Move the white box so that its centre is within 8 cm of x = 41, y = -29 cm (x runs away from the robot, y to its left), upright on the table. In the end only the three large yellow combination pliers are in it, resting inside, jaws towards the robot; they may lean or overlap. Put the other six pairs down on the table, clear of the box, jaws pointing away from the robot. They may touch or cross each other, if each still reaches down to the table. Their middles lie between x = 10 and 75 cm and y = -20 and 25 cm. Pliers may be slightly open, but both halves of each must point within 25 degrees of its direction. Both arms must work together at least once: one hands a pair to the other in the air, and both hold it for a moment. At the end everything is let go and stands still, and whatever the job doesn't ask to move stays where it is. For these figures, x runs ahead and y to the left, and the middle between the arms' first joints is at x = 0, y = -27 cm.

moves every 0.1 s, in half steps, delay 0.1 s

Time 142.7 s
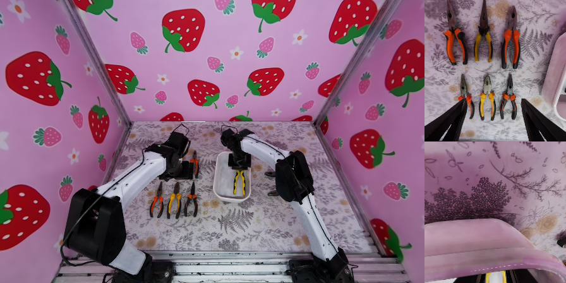C551 R534701363514599509598487487028 L463675340498597526600501501087

R503520509
R501520509
R501520509
R502496507506498502490
R502470507508496502490
R503440505511494505490 L516498501491490487500
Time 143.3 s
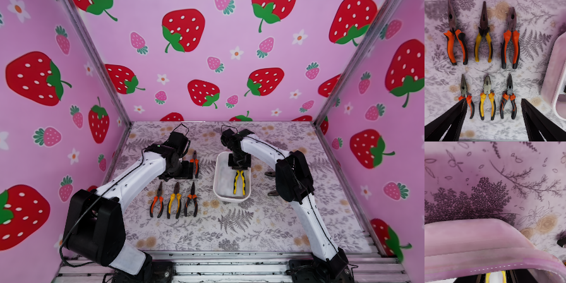C551 R534701363514599509598487487028 L463674340499596526600501501087

R501408503513492506490 L535498502482482471500
R500376500519490508490 L551494503469472457500
R499346497524488510490 L560504502459464450500
R500322487535484515490 L561510494449460447500
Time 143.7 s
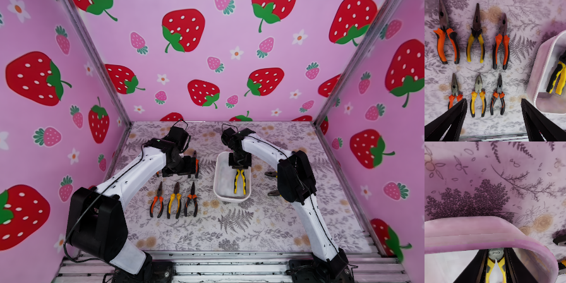C551 R534697363513599512599489488028 L469670342510597522599487509087

R501314477541480517490 L562508488444458445500
R496324474546476529490 L562498488442458444500
R484332485551472539490 L562490490440458444500
R475350499552472554490 L559484491437458445500
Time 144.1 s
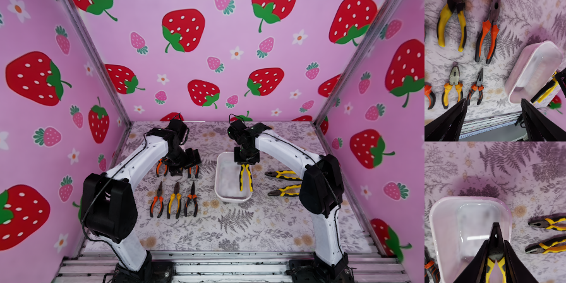C551 R536676358505597526600496495028 L478669343533594506589466532087

R464358508551472564490 L559480493435458446500
R455368516553468573490 L556474496432458448500
R450372518558466577490 L551470497430460449500
R442374518562462576490 L547464502428460448500
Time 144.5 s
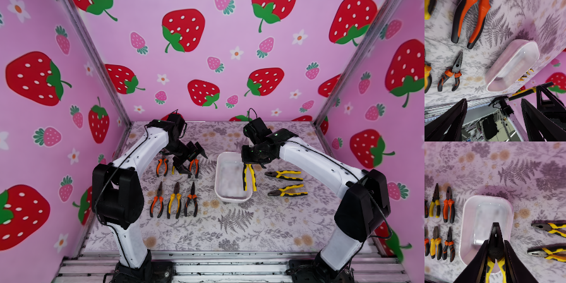C551 R537665354480589540598519506028 L486664345556582493570457557087

R434368517569458576490 L542460507426462450500
R427358519575454576490 L536456511424462449500
R429348520582452573490 L533452514422464449500
R430342518587452571490 L526450518420466448500
